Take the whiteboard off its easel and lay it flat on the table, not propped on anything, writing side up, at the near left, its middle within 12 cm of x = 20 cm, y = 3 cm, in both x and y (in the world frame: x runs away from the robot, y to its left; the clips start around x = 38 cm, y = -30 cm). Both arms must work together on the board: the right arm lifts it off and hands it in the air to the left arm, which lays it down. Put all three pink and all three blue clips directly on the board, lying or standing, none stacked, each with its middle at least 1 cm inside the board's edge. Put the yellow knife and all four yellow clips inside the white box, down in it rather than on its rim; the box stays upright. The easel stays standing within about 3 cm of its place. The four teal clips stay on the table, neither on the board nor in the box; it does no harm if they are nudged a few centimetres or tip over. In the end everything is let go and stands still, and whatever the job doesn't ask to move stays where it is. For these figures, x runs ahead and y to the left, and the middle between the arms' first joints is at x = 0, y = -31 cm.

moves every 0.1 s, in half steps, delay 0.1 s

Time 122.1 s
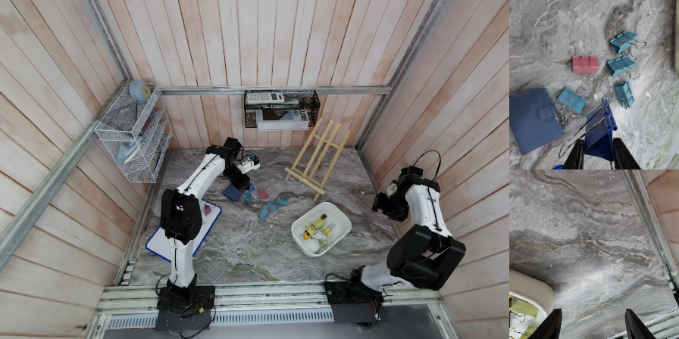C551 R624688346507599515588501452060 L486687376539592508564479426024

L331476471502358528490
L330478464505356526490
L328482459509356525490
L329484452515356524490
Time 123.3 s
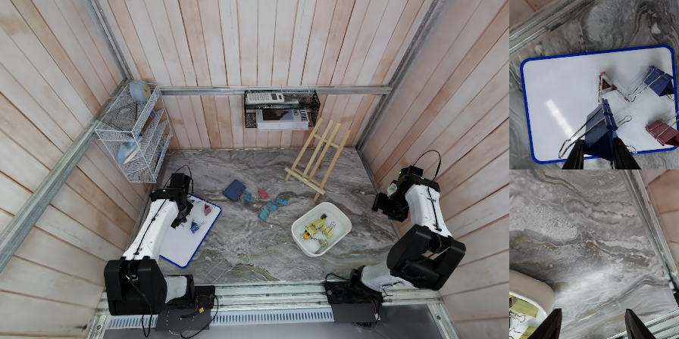C551 R624688346507599515588501452060 L418691340466592519542497591024

L383506454543408533490
L419534475535438528490
L440556490526458523490
L460554498518476520490
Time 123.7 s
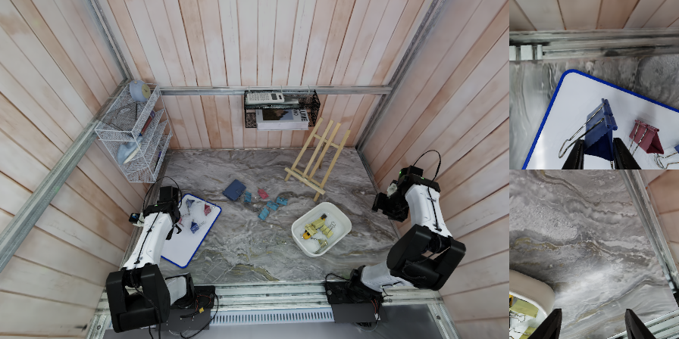C551 R624688346507599515588501452060 L405697332452587512505489599024

L469544503512484517490
L471520504509488516490
L472504502507490515490
L472490502507490516526
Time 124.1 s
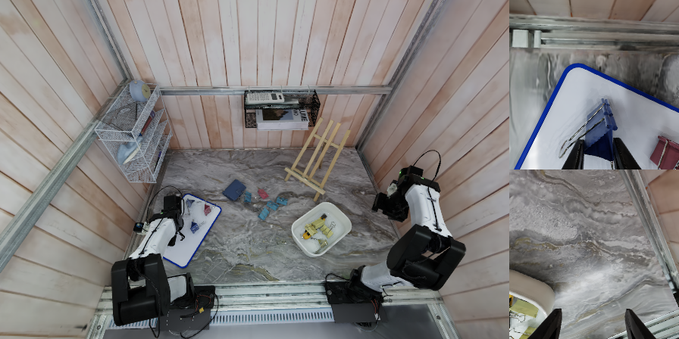C551 R624688346507599515588501452060 L404709330451586510499487599024

L473486499507492515526
L474484496505492515522
L476484495504492514500
L478482495502492514500
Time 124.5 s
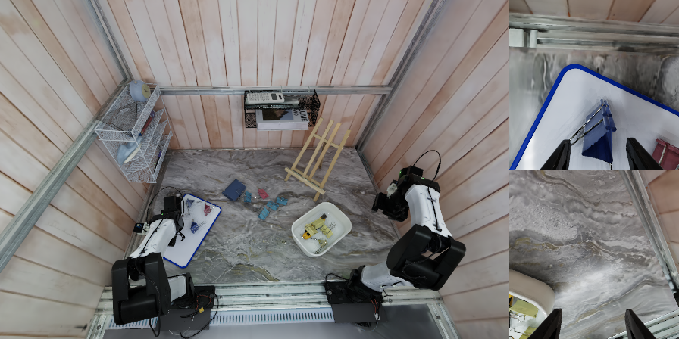C551 R624688346507599515588501452060 L404710331450586512498485599049

L478482495502492514500
L480484494501492513500
L485486496501494508500
L490490498502496505500
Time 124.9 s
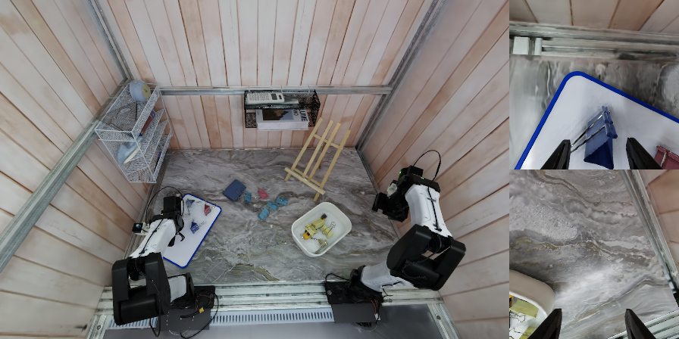C551 R624688346507599515588501452060 L402709330446583511497485599049

L496492502
L499496503
hold
hold
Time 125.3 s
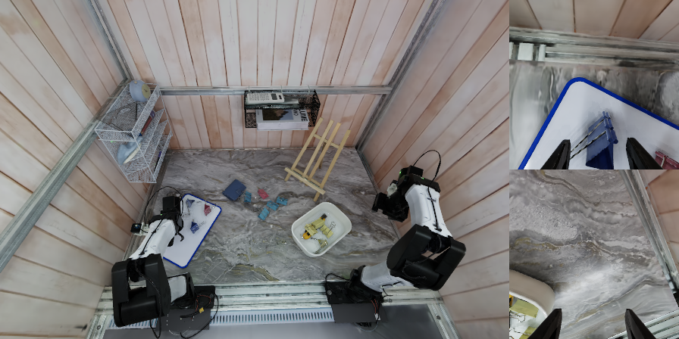C551 R624688346507599515588501452060 L401708330444582511496484599049

hold
L512486488497498497500
L522472477492496497500
L542446481489504496500
L556424492489510496500
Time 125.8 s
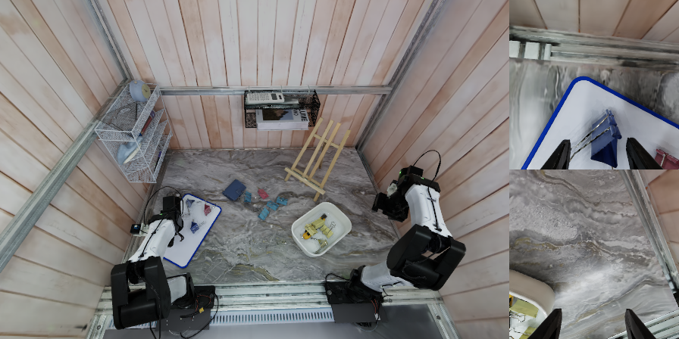C551 R624688346507599515588501452060 L401707328444582509494485599049

L567436531483536492500
L572456558475556489500
L586486589461582487521
L603504612453602484521
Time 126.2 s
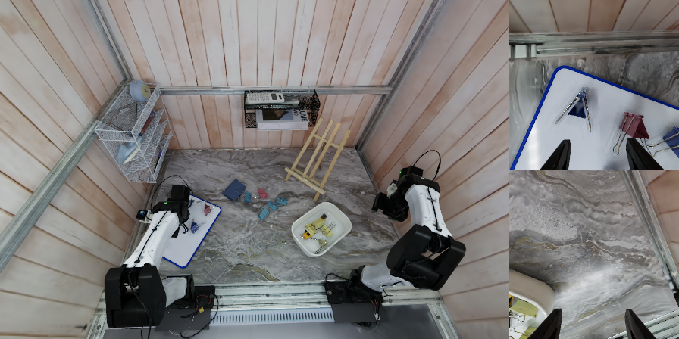C551 R624688346507599515588501452060 L411695336448584516512488599054

L621512623451616483511
L631512621453622484500
L642514611458624484500
L649516602460626485500
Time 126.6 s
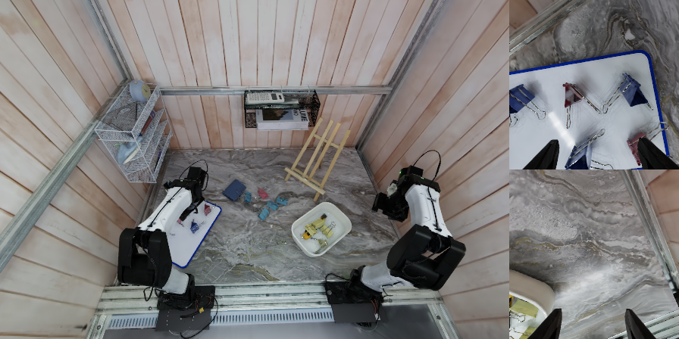C551 R624688346507599515588501452060 L427695357463590522560505580069

L657518590463626486500
L664520582466628487500
L672522570470628487500
L676524559473630488500
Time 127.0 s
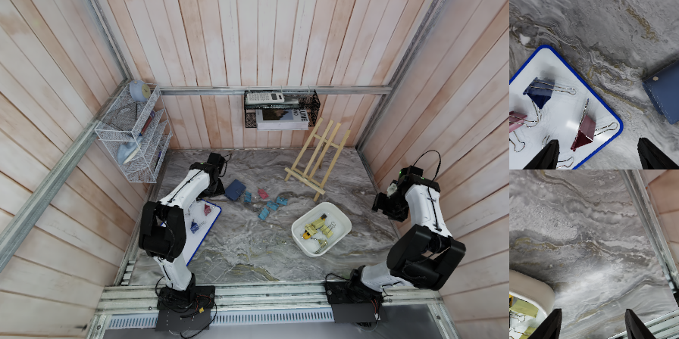C551 R624688346507599515588501452060 L450696374481595524594511531069

L680526544477630488500
L682528534479630488500
L680530520483626488500
L678530510485622487500
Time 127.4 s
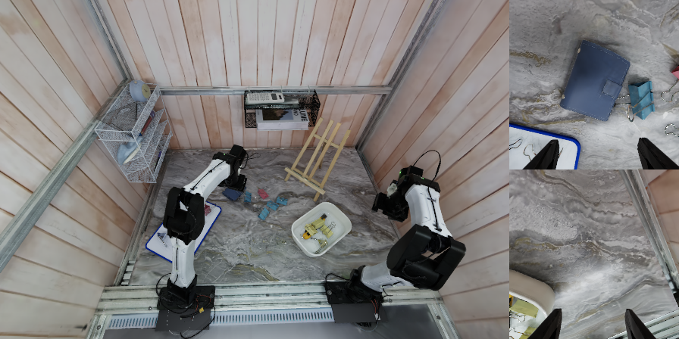C551 R624688346507599515588501452060 L476698385498597523595508471069

L652530497488604488500
L629526490491588489500
L587522483491560491500
L558518487492538493500
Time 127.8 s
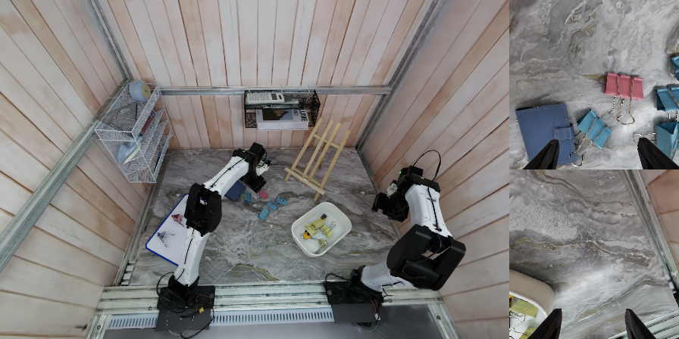C551 R624688346507599515588501452060 L497701389511598519572505430069

L534516489492522493500
L526516490493514494500
L523516488493512494500
L523516488492510493500
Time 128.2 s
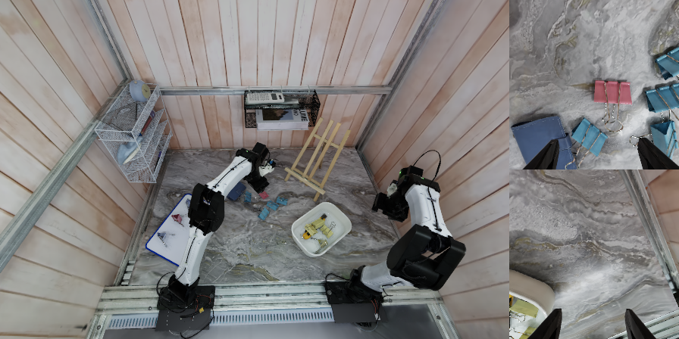C551 R624688346507599515588501452060 L500701389513598517565505424069

L524516489492510493500
L524516489492510493500
L520516491493508494500
L516510493496506495500
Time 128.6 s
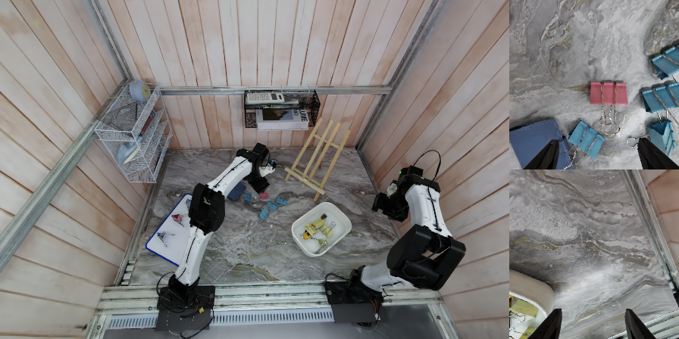C551 R624688346507599515588501452060 L502702388515598515563502423069

L509502496
L504496500
L501496502
L499496503
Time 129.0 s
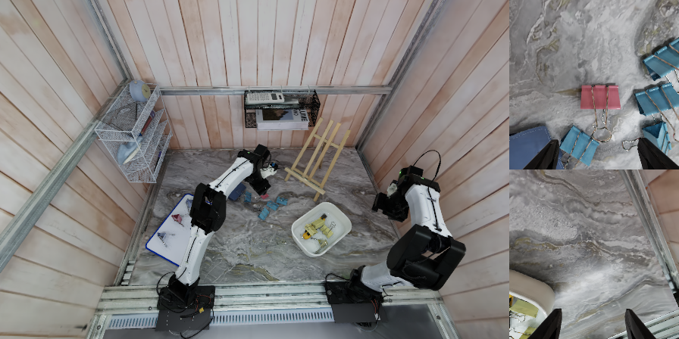C551 R624688346507599515588501452060 L503704387517598513562500421069

L499496503
L499496503
L499496503
L499496503
L499496503
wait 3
L505504502500498500506
L511510506501498497506
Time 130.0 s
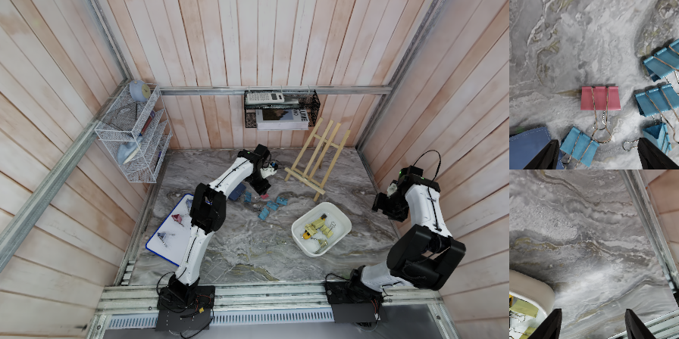C551 R624688346507599515588501452060 L503704387517598513561500421070

L516532510
L519554513
L517572508
L513588501495498502500
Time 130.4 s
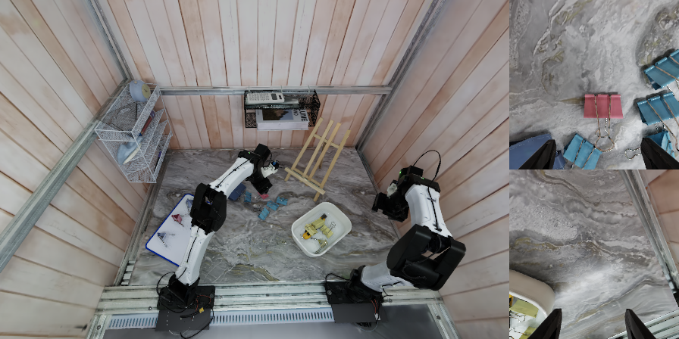C551 R624688346507599515588501452060 L505704390519597517561501421075

L509584496493498503500
L510570498493498503500
L505554498495498502500
L503548497495496502500
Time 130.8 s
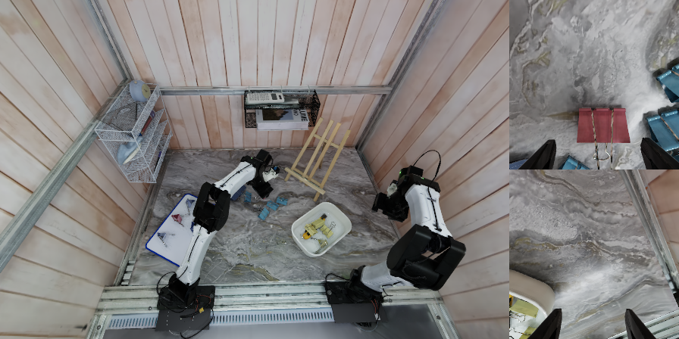C551 R624688346507599515588501452060 L507713390518597515561501421075

L501540493495496502500
L500536491493498503500
L500536489491498504500
L497534488491498504500
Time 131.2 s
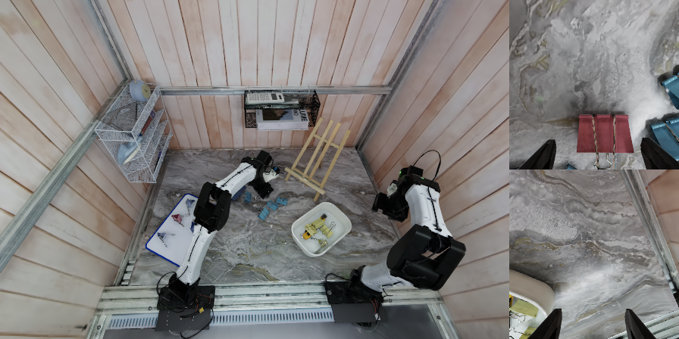C551 R624688346507599515588501452060 L507715390519597516561501421075

L498532490493498503500
L498526490493498503500
L498524490495498502500
L499520492
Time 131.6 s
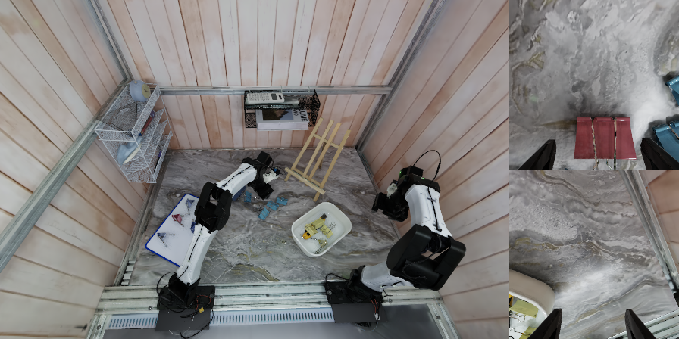C551 R624688346507599515588501452060 L507716390518597515561500421075

L499510494
L499504498
hold
hold
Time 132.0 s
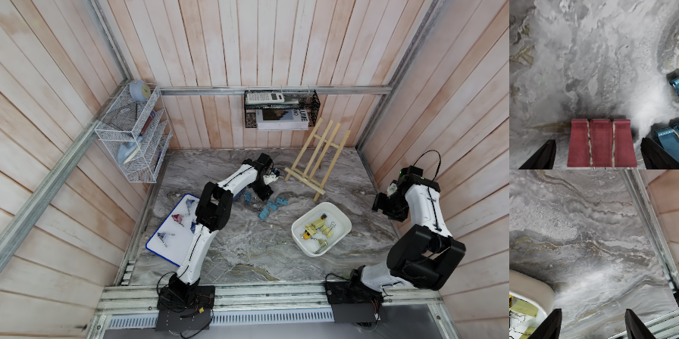C551 R624688346507599515588501452060 L507718389517598513562499422075

hold
hold
hold
L500498500500500500460
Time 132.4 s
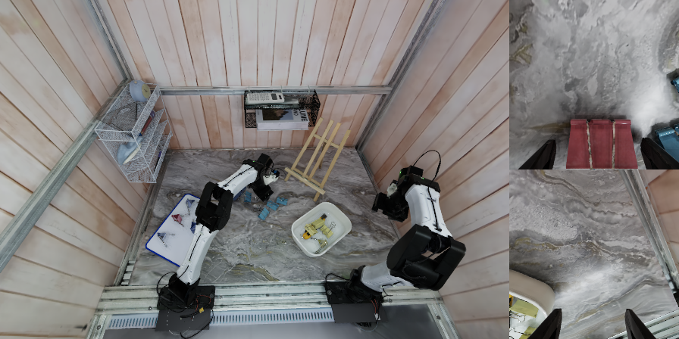C551 R624688346507599515588501452060 L507719389517598513562499422075

L500498500500500500460
L500498500500500500460
L500498500500500500460
L500498500500500500460
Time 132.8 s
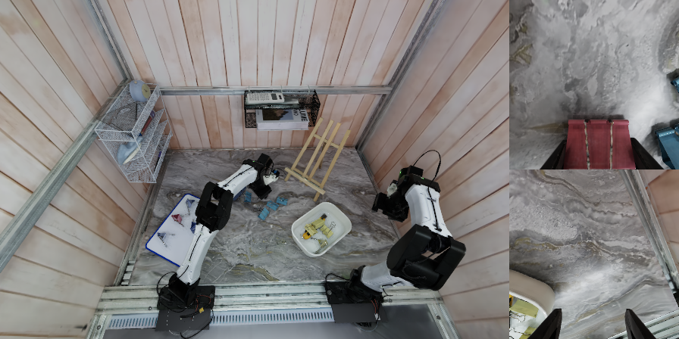C551 R624688346507599515588501452060 L507719389517598513562499422049

L500498500500500500460
L494480492496500502490
L487464482494500505490
L481410482494496505490
L478360486496490502490
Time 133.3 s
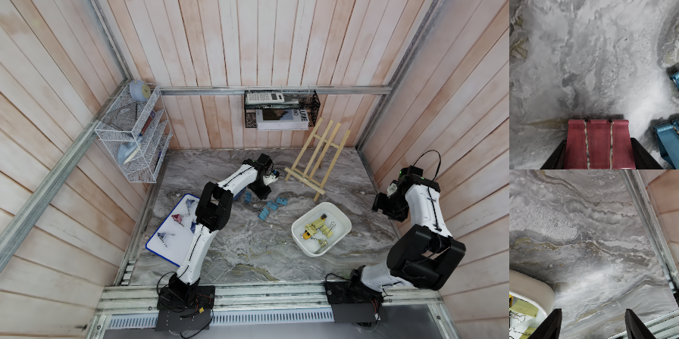C551 R624688346507599515588501452060 L506718387516598510562498422049

L456334500505466498490
L426340501509444496490
L374378482504414498490
L334406478504390498490
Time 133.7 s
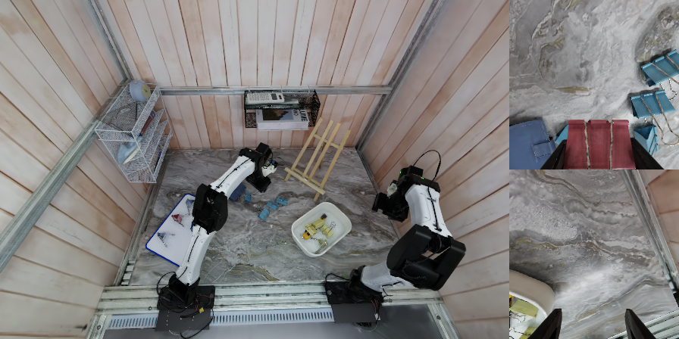C551 R624688346507599515588501452060 L502699386516598513573497432049

L314442457500376500490
L319460450503370501490
L332470433504370500490
L340474423507372501490
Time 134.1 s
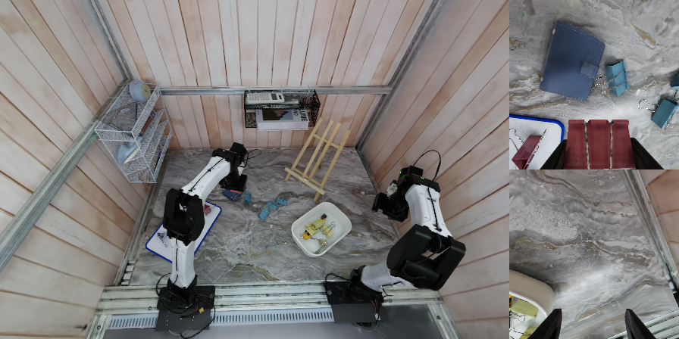C551 R624688346507599515588501452060 L474694376505599512599497484049

L347476409511372504490
L352480400513372505490
L361486385515372509490
L365494375515372509490
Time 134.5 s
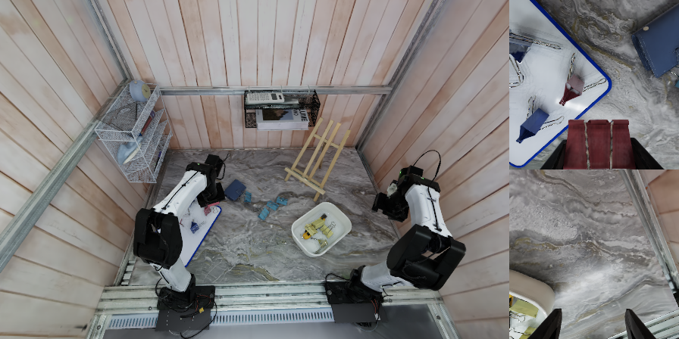C551 R624688346507599515588501452060 L451693358495599511589499545049

L377500369516374510490
L386508365515376513490
L410522387515392513490
L426536404512408512490
